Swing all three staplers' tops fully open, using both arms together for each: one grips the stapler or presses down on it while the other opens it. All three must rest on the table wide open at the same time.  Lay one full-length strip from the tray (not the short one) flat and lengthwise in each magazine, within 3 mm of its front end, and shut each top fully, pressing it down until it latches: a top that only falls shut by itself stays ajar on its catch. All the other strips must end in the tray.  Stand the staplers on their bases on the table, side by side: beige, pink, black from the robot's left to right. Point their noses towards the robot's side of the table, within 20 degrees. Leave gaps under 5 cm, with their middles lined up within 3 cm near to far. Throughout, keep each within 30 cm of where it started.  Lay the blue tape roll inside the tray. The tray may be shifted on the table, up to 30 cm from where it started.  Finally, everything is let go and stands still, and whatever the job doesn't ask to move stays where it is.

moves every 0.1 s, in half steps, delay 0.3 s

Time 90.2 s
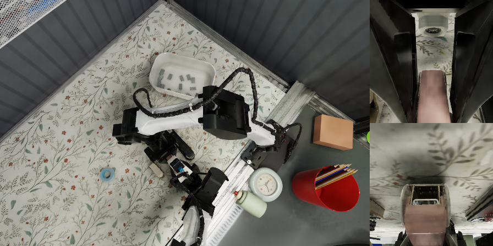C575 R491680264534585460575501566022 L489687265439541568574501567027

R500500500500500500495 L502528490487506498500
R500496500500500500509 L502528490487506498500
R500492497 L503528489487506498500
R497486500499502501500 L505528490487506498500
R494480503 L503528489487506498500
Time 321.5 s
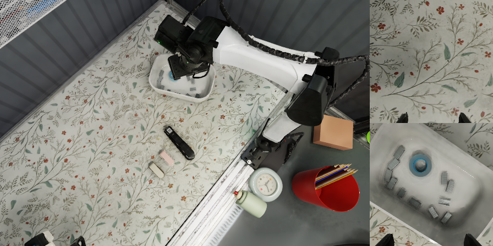C575 R503648337488594533595501532059 L424660204470587540580500560047

R506484492
R504488496
R501494499
hold
hold
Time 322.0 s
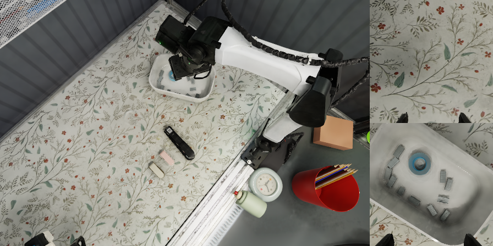C575 R504646336487593534595501533059 L424660204470587540580500560047

hold
hold
hold
hold
hold
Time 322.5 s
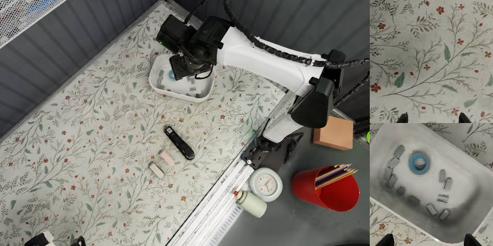C575 R505646335487593534595501533059 L424660204470587540580500560047

hold
hold
hold
hold
hold
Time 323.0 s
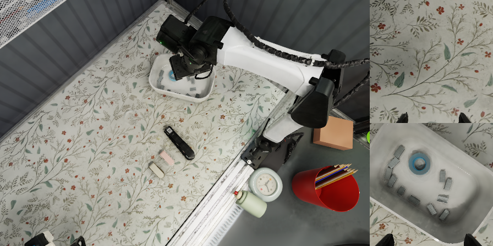C575 R504646335487593534595501533059 L424660204470587540580500560047

hold
hold
hold
hold
hold
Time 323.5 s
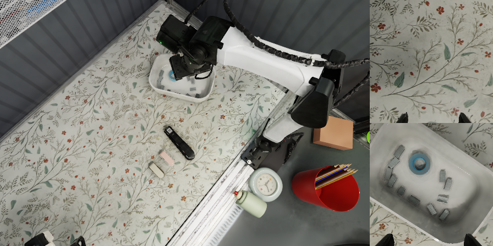C575 R504646335487593534595501533059 L424660204470587540580500560047

done
